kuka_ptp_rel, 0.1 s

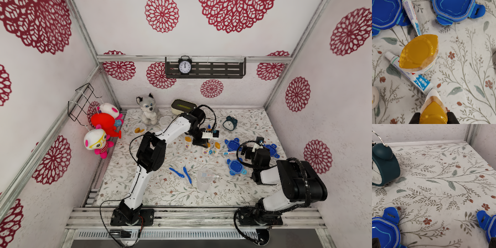R joints -4 91 13 55 10 1, 355 -349 93, 92 -21 -33, -20 -98 4, 93. L joints -37 132 115 -59 32 61, 350 -68 115, -13 -55 -83, -97 22 1, 22. Camera -130 53 879, 64 0 -77, 0 -100 0

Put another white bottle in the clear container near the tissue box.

L: PTP_REL {A1 0.01, A2 -0.27, A3 0.12, A4 -0.57, A5 0.00, A6 0.01}
L: GRIP(17.1)
